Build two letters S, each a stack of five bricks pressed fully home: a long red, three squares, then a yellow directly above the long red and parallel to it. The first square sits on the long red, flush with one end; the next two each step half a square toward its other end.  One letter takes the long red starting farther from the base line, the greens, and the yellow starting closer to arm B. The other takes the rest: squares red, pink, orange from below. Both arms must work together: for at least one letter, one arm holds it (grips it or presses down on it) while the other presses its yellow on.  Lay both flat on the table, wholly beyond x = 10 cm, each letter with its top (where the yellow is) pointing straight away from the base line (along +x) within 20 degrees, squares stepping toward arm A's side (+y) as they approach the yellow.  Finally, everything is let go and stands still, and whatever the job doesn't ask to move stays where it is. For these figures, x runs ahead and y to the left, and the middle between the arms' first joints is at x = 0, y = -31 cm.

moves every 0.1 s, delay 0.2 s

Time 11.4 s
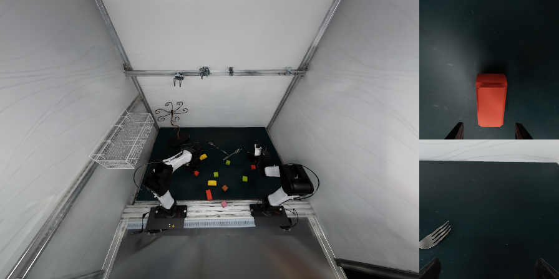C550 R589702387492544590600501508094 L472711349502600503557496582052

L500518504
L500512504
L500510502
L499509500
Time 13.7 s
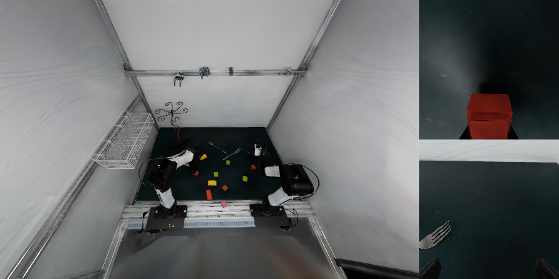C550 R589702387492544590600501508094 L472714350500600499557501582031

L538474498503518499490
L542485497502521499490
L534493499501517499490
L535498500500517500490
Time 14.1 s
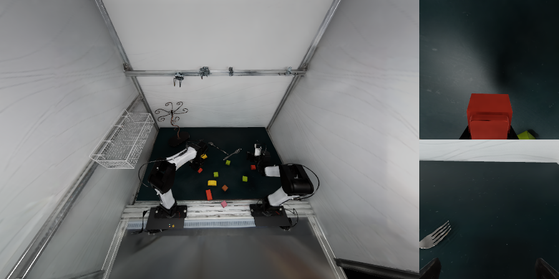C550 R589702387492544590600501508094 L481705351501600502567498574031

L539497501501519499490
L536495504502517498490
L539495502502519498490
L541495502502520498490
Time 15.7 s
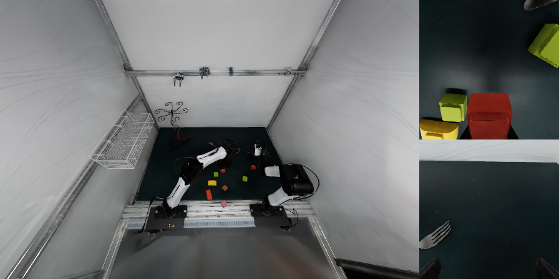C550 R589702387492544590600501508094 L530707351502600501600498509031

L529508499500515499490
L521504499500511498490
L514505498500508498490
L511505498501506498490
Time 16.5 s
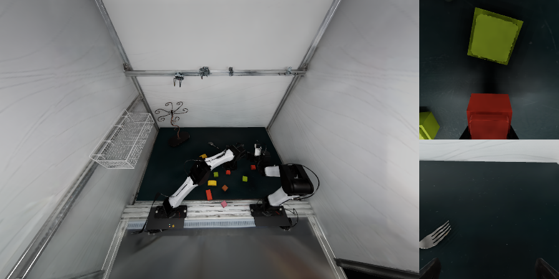C550 R589702387492544590600501508094 L539714350500600499599500488031

L514504502502502495490
L511504501502502495490
L510506501502502496490
L509504500502501496490
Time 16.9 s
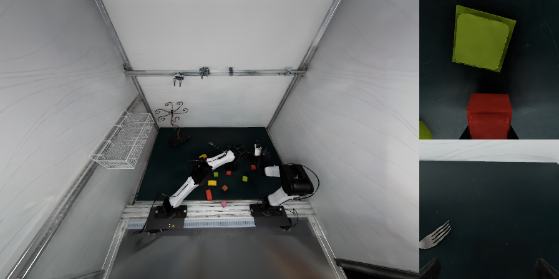C550 R589702387492544590600501508094 L541717350500600499599500486031

L510500501502501496490
L509499500502501496490
L509497500502501496490
L509497500502501496490
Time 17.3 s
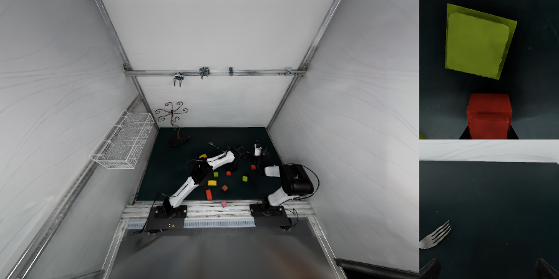C550 R589702387492544590600501508094 L541719350500600499599500486031

L509497500501501496490
L508496500501501496490
L507496499501501497490
L506496499501501497490
L506496499501501497490
L506497500
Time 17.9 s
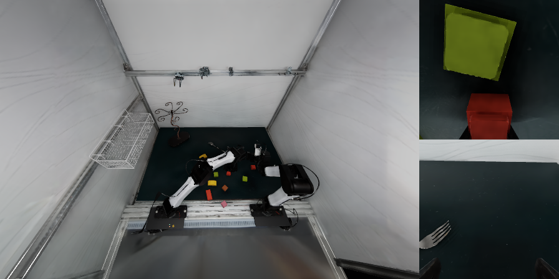C550 R589702387492544590600501508094 L541719350500600500599500485031

L505497500
L505497500
L501497500
L498497501
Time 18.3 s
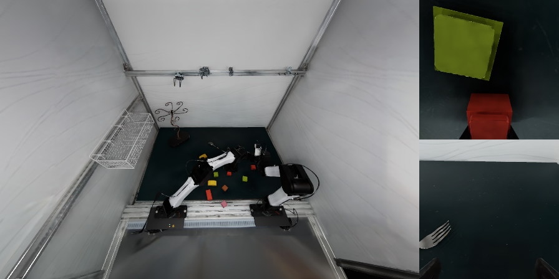C550 R589702387492544590600501508094 L543719350502600501599498484031

L497497501
L497497501
L497497501
L497497501
L498497500
L498497500
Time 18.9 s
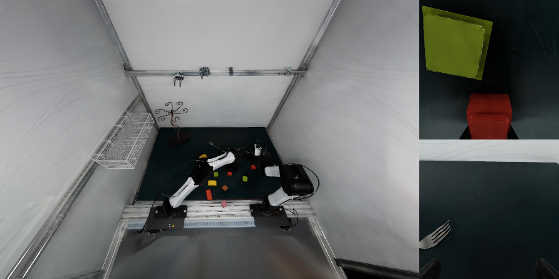C550 R589702387492544590600501508094 L543719349503600501599497483031

L498497500
L498498500
L498499500
L498500500
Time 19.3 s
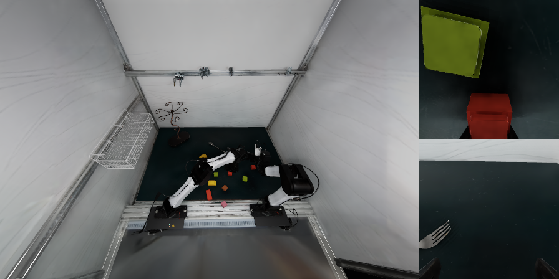C550 R589702387492544590600501508094 L544718349504600501599496484031

L498500500
hold
hold
hold
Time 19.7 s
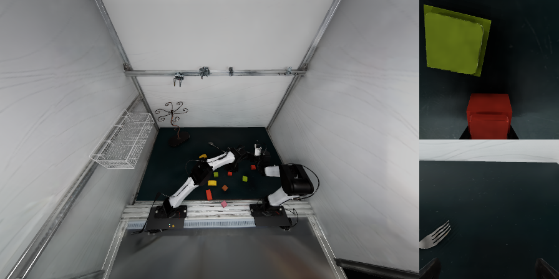C550 R589702387492544590600501508094 L543718349504600500599496484031

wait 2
L500501501
L500502501
L500503500499500500490
L500504500
L501504500499500501523
L501504499499500501523
L501504499499500500521
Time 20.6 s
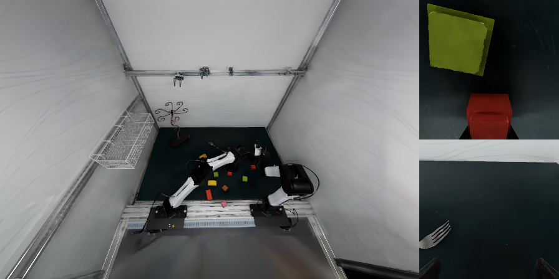C550 R589702387492544590600501508094 L543718349503600500599497484031

L500507499
L499507499
L500507498
R500490500 L500499498500500501500
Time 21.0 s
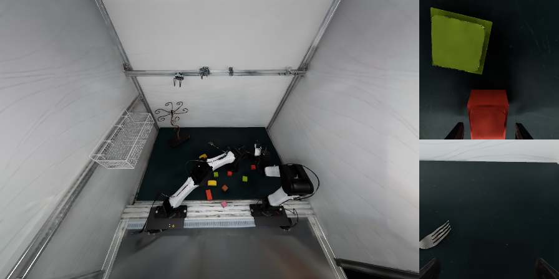C550 R589702387492544590600501508094 L543717349504600501599497484052

R500481500 L500490497502500501500
R498471496498501500500 L498479491506500500500
R497463495497502500500 L497468487510500499500
R494474487491503500500 L496462475515500497500
R491492478484505500500 L500459471520499494500
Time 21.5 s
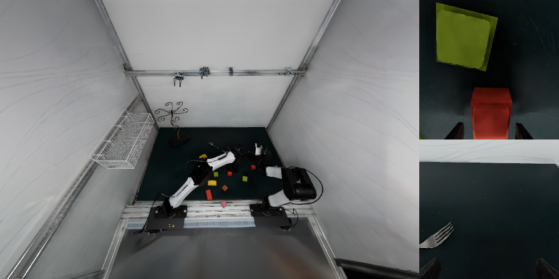C550 R589697386492544589600501508094 L542717348501600502599499484052

R493507477482505500500 L501468479519498494500
R494516472479507500500 L503477480520498493500
R495516469478508500500 L502485479521497494500
R495511473481508500500 L499489483519496495500
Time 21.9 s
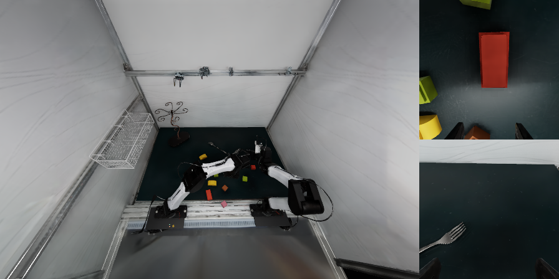C550 R585692381494552585600501507094 L540706335503599516598500481052

R495508471482508500500 L501487479521496494500
R496510469480509501500 L502488476523496492500
R496508472483508501500 L499490481520496493500
R495508469481509501460 L499493478520496492500
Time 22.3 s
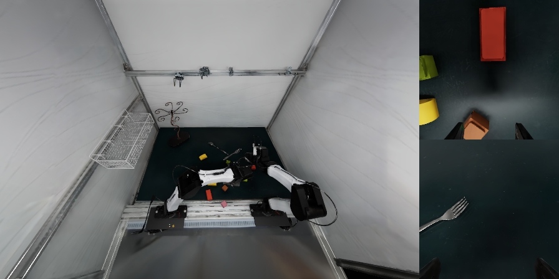C550 R582696372498569572600502501094 L538705324505594534598502481052

R494508466480510501460 L500495478522496491500
R495505471483509501479 L499495486519496493500
R496507468481510501500 L500494487517496493500
R495511464478510501500 L501492490516496493500
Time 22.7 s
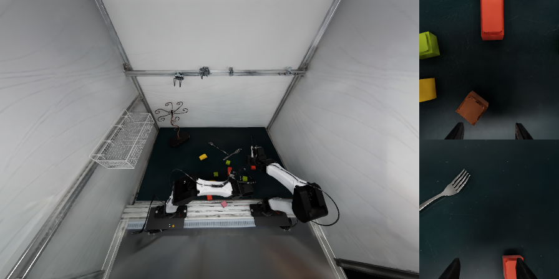C550 R578698364500581559600503495054 L536706313507587549598504480052

R491513459475510502500 L499493497512496494500
R490515455473511502500 L498492502509496495500
R490515452473511503500 L500492505506497496500
R490513454474511504500 L500492506505498497500
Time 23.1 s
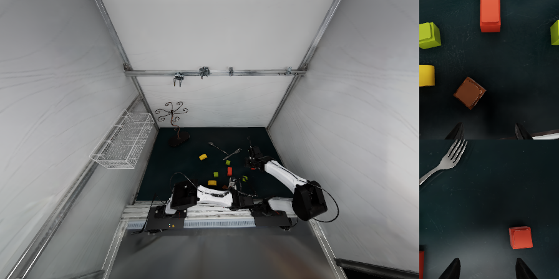C550 R575701357502590545599504489054 L537706309510581557598502481052

R494509463479509503500 L499493506504499498500
R494507468481508503500 L499493505503499498500
R494505471484507503500 L499494504503499498500
R493504473485505503500 L500495503
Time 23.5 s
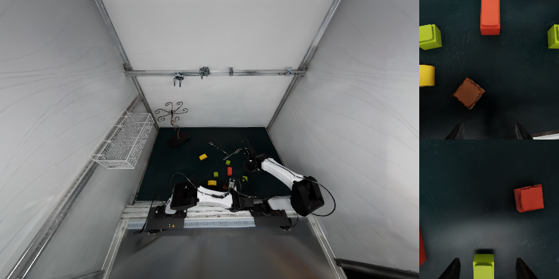C550 R572705345501597523598504479054 L537705309511579560598500482052

R495503476487505502500 L500498502
R496502481489504501500
R497501483490503501500
R497501484491503501500
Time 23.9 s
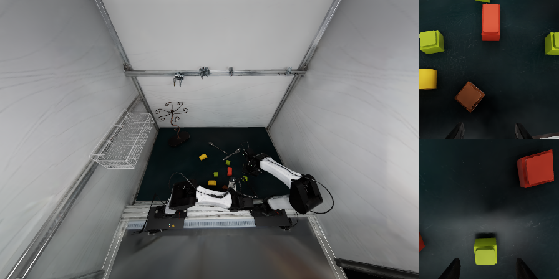C550 R570707340499599512597504474054 L537704310511578562599499483052

R497500484491503501500
R496501484490503501500
R497501485491502501500
R498500488493501500500
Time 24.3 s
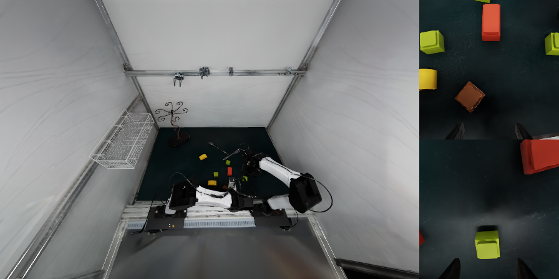C550 R568707338497600508596505472054 L537704310511578562599499483052

R500498490495501500500
R501498491495501499500
R501498492496501499500
R501498492496501499500
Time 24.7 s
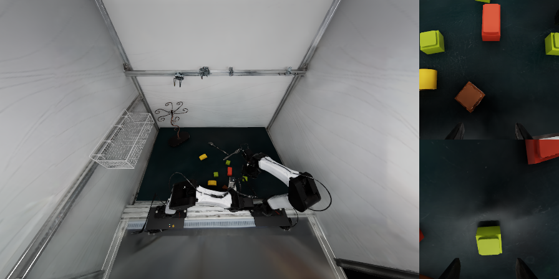C550 R568708336496600505596506471054 L537704310511578562599499483052

R501498494496500499500
R501499496
R501500498
R501500498
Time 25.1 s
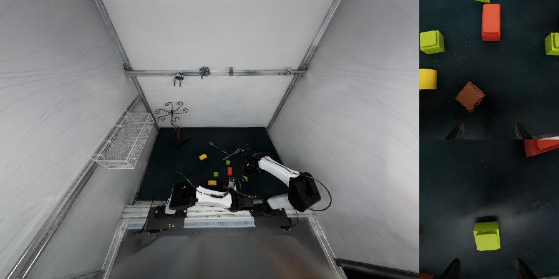C550 R568707335496600502595504470054 L537704310511578562599499483052

hold
hold
hold
hold
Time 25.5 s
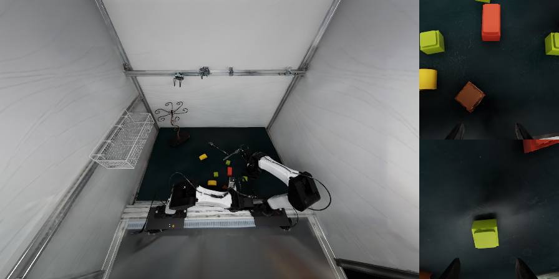C550 R568707334497600500595503470054 L537704310511578562599499483052

R499507501501497500500
R498513501501494500500
R497523501501491500500
R497531499500489499500
R498531499500491499500
R498527502502493500500
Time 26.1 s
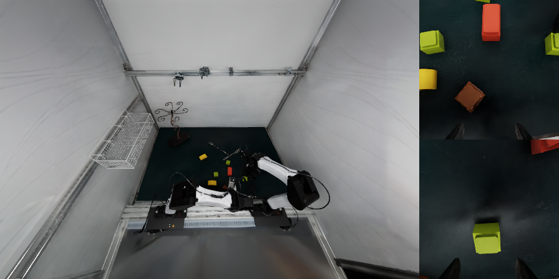C550 R567712334497600500597503475054 L537704310511578562599499483052

R499519504503495501500
R499514503503497501500
R499510502502497500500
R500508500
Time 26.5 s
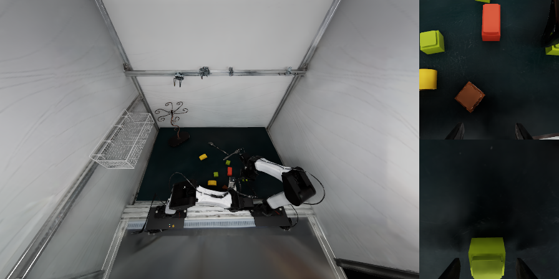C550 R567718334497600500598503479054 L537704310511578562599499483052

R501506499
R502506498
R502505497
R502505498
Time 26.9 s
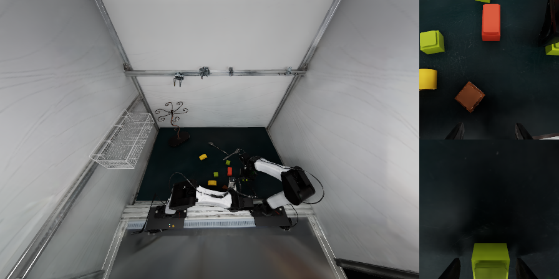C550 R567719334497600501598504480054 L537704310511578562599499483052

R501503499
hold
R501500500500500500460
R501500500500500500460
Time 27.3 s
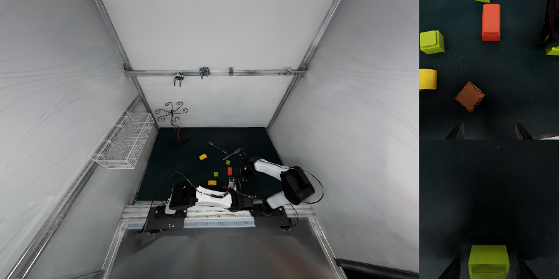C550 R567720334497600500598503481054 L537704310511578562599499483052

R501500500500501500464
R501500500500501500470
R501499500500501500470
R501499500500501500470
